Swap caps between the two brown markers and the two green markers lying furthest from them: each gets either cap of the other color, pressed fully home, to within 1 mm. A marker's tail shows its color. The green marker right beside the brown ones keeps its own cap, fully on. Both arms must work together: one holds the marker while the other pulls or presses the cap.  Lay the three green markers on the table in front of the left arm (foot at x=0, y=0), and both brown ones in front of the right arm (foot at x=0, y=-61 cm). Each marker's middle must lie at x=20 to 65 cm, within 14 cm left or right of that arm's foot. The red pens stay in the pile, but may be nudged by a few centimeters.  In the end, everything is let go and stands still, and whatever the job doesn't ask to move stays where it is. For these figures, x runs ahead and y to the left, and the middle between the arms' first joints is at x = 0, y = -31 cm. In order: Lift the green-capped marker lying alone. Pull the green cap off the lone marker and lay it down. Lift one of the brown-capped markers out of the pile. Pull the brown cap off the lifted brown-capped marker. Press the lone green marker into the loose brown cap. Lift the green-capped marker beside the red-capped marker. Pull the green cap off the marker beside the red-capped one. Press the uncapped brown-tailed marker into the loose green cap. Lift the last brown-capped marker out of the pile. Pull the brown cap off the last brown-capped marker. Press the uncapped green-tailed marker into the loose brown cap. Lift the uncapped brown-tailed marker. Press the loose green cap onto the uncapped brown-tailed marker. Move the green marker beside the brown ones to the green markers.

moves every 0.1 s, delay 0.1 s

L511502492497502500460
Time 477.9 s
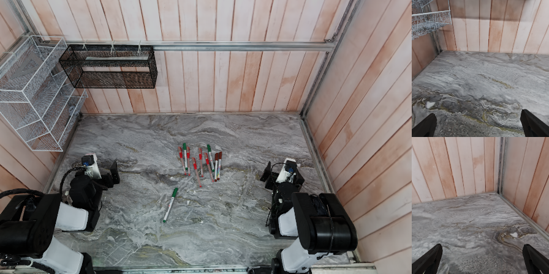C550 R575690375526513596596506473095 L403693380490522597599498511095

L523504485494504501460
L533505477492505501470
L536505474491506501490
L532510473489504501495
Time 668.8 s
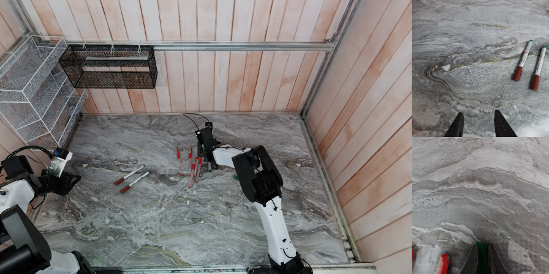C550 R507717418499571570600499503013 L383691365524572565595498467035

R502469495
R502454496
R500453499
R487447497503497502490
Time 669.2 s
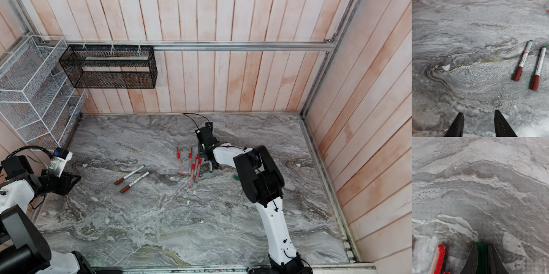C550 R508716416501575566600497503013 L383691365524572565595498467035

R477446491504493502490
R472448487504491502490
R461455482505488503490
R455462478505486504490
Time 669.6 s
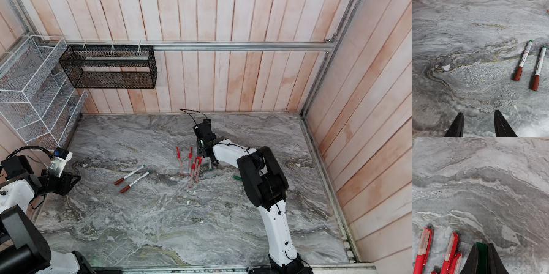C550 R505709413498576565600496507013 L383691365524572565595498467035

R455469476505485504490
R457476473504484503490
R457478473504484503490
R456476474505484504490
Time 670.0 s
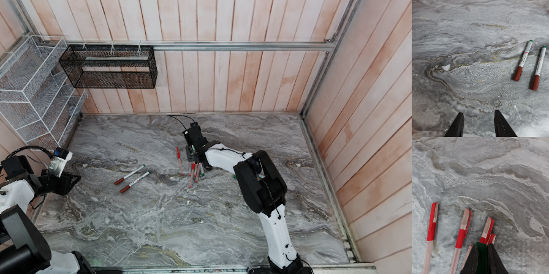C550 R493707404489577563597496522013 L383691365524572565595498467035

R466473484506489505490
R466472484506489505490
R464473483506488505490
R458474477506486505490
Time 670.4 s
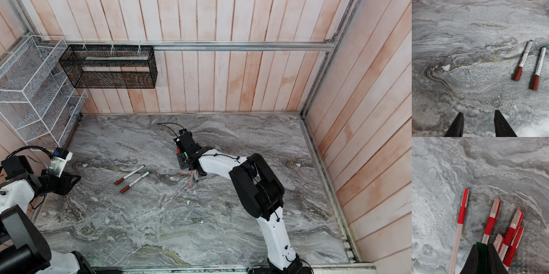C550 R483707397481577561594496534013 L383691365524572565595498467035

R465474482506489505490
R465474482505489506490
R464474482505488506490
R459476477505486506490
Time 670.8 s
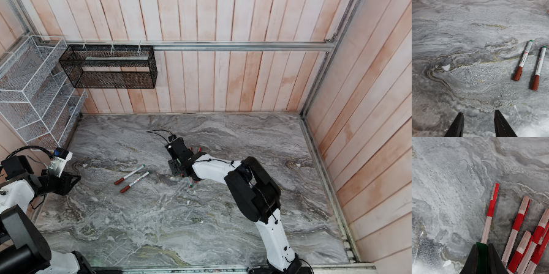C550 R474708390474577558589497545013 L383691365524572565595498467035

R465476482505489506490
R464478480505488506490
R463481480504488505490
R458484476504486505490
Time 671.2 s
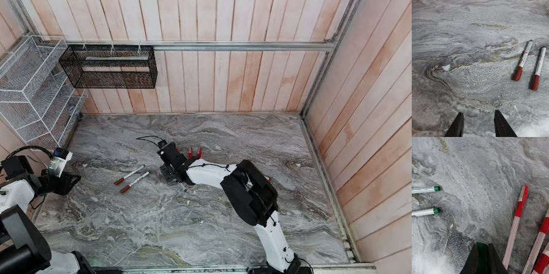C550 R466707384466576555584498555013 L383691365524572565595498467035

R465484481504489505490
R463486481503488505490
R461489482503488505490
R455492478503486505490
